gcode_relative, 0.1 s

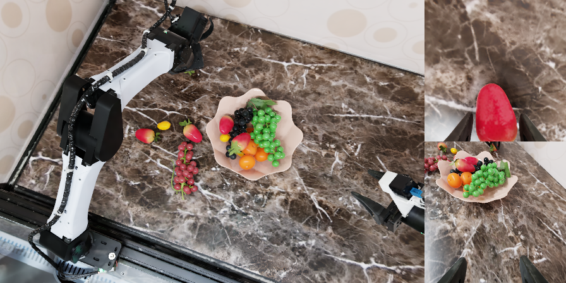R 340 -280 151, 39 75 -53, 92 -37 14, 57. L 572 237 24, 42 13 -90, 48 -87 10, 48. Camera 156 14 748, 27 9 -96, 33 -94 0

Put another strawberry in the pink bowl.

T1 G91 G1 X0.0 Y0.0 Z0.0 A0.0 B0.0 C0.0 S57.3
T2 G91 G1 X0.0 Y0.0 Z0.0 A-0.1 B-0.1 C-0.1 S41.4
